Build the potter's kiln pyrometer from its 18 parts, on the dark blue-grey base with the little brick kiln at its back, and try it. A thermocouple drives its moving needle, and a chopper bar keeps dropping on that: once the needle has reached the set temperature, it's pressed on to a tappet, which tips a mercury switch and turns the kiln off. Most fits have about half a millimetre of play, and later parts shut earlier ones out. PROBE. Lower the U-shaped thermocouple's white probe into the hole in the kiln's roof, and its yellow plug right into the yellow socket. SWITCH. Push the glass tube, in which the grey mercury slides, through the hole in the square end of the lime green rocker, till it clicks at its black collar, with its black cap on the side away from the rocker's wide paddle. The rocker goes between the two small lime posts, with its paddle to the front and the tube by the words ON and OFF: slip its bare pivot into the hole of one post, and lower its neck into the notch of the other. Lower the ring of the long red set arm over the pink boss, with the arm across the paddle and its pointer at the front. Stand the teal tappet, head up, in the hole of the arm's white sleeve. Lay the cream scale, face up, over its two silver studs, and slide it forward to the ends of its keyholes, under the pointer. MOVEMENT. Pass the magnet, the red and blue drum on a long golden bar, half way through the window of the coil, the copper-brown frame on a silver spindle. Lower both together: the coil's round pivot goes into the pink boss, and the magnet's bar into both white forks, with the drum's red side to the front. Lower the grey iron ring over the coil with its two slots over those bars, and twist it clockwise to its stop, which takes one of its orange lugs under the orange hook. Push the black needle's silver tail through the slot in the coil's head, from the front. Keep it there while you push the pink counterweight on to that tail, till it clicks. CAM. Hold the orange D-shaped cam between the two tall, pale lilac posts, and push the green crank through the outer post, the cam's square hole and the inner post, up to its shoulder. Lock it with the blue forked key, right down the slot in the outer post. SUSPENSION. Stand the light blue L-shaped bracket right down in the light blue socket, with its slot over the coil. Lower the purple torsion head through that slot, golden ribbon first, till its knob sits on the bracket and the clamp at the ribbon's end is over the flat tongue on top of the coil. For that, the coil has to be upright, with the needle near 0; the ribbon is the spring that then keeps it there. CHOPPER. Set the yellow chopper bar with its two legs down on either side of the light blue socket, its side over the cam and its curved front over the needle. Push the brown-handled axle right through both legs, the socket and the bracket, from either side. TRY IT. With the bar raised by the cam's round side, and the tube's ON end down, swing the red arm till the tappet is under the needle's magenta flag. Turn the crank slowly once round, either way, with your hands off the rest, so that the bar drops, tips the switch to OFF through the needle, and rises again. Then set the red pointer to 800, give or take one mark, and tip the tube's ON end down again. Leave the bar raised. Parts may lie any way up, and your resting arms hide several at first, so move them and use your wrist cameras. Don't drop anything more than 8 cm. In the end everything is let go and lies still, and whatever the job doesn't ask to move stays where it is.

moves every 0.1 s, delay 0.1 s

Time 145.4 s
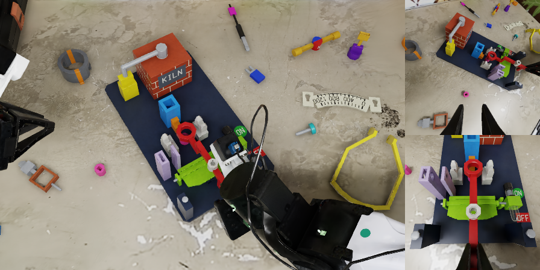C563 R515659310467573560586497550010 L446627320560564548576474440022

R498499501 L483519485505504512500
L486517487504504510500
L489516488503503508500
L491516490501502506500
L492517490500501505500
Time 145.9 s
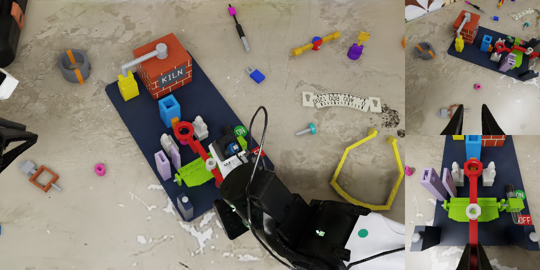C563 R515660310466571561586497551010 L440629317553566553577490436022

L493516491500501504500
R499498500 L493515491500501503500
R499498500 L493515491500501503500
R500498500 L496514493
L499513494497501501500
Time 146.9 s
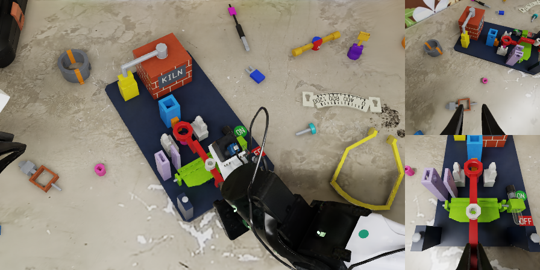C563 R514660310465571561585498552010 L436630314548566557577498436022

L501508498497501499500
L501505499
L501502500
hold
hold
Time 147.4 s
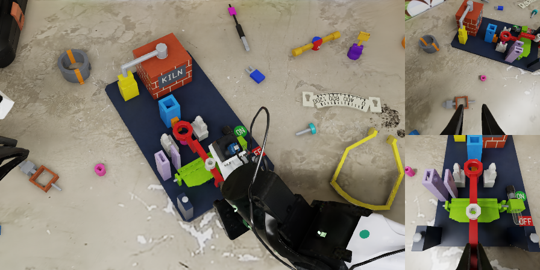C563 R514659310465571561585498552010 L436633313549568555577496436022

hold
R500503501
R499506502501500500491
R499506502
R499508501
R499509502
R500511502499500499491
R500512502
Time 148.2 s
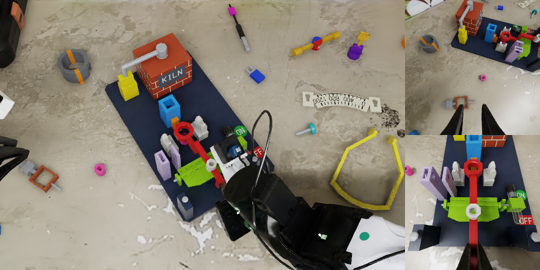C563 R515661310464570562586498552010 L436633313549568555577496436022

R499510501
R498508500
R498506500
R498506500
R498506500
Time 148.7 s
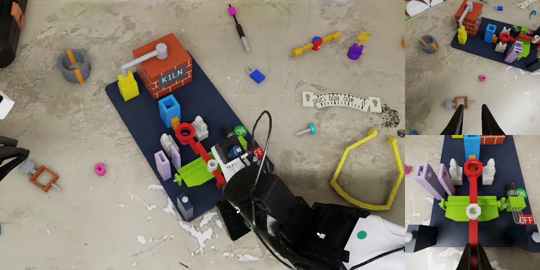C563 R515662311465571561586498551010 L437633313549568555577496436022

R498506500
R499504500
hold
hold
hold
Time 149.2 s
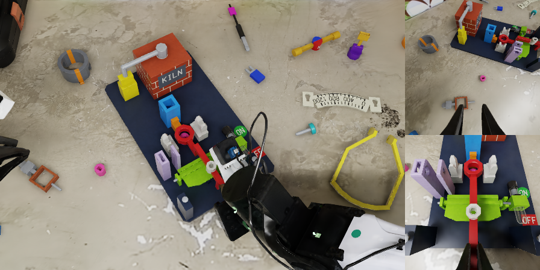C563 R515663311465571561586498552010 L437633313549568555576496436022

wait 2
R499501500
R499503500
R499505501501500500491
R499507501
R500506501
R500506501
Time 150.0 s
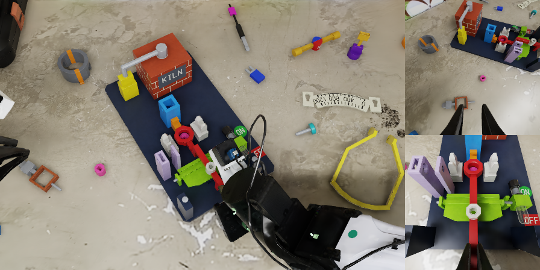C563 R515665311465571561585498552010 L437633313549568555576496436022

R500500500
hold
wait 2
R502497501
R503495500499501498491
R504493500
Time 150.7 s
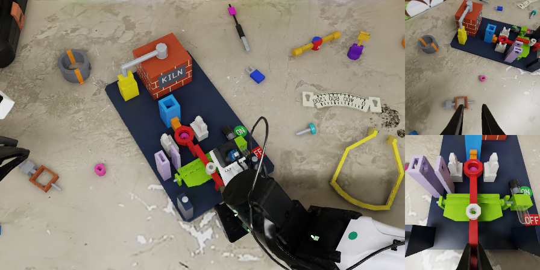C563 R515665311465571561586498552010 L437633313549568555576496436022

R503489501
R504487501
R504487501
R503486501
R502485502
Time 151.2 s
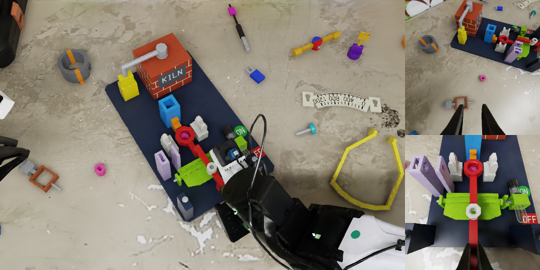C563 R515664310465572561585497552010 L437633313549568555576496436022

R501484503500502500491
R499487503
R498490502501501502491
R498491502
R498491502
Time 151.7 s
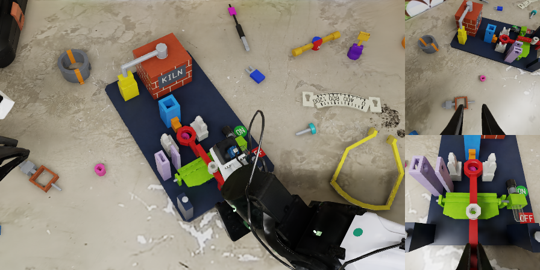C563 R516663310467573560585496552010 L437633313549568555576496436022

R498491502
R498491502
R499491503
R499491503
R499491502
R498492502
R498493502
R499496502
R499497502
hold
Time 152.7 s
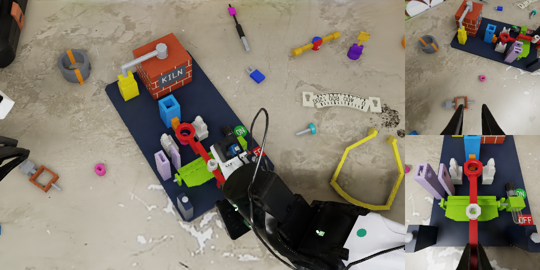C563 R515661311466572561586497552010 L437633313549568555576496436022

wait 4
R500503499
R500506499
R499509499500499500491
R500511499
R500511499
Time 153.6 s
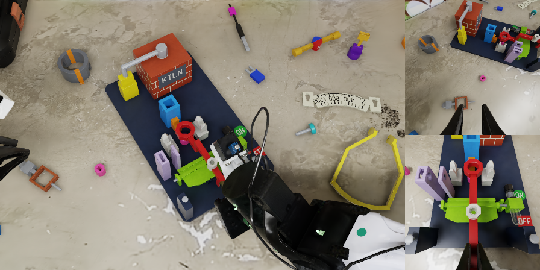C563 R515661311465571562586498551010 L437633313549568555576496436022

R501512498
R502514496498499498491
R503514496498499497491
R503515496498499497491
R503513497498499497491
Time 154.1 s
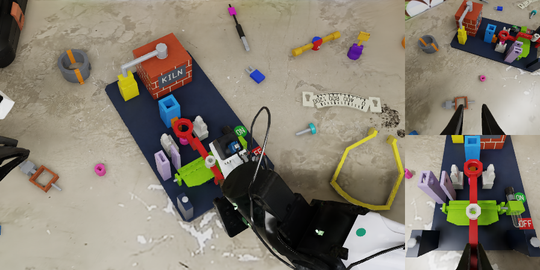C563 R514661312465570562586498551010 L437633313549568555576496436022

R502509497
R500503499
hold
hold
hold
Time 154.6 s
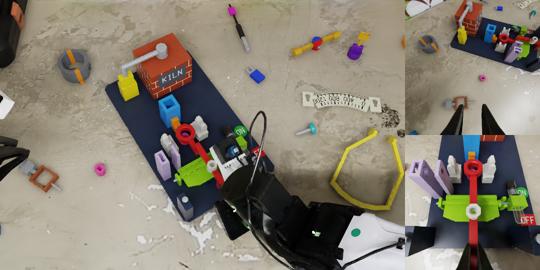C563 R515663311466572561586497551010 L437633313549568555576496436022

hold
R500502498
R500504498
R500503498
R499502499
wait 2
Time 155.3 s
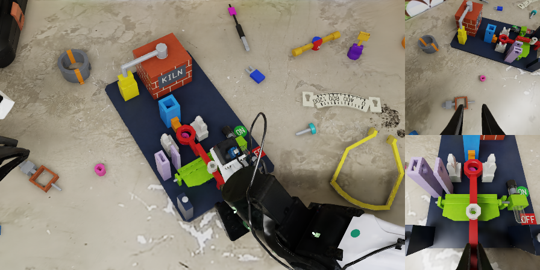C563 R515664311466572561586497551010 L437633313549568555576496436022

R499501499500499500491
R498501498
R499501498
R499501498
hold
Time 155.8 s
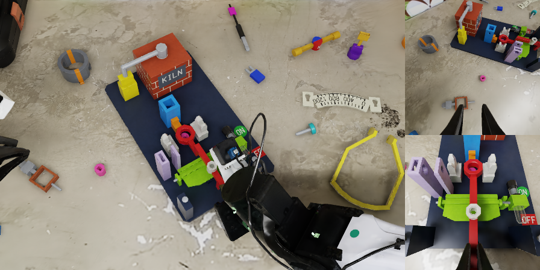C563 R515664311466571561586497552010 L437633313549568555576496436022

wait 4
R499501501500500501491
R498502501
R498504502500500502491
R499506502
R500507502
R501508502
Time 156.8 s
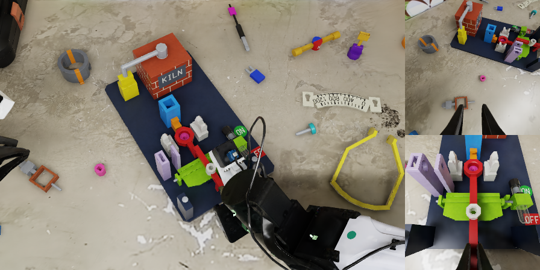C563 R515666311465571561585497552010 L437633313549568555576496436022

R502507502499501501491
R501504501
R499502500499500500491
hold
hold
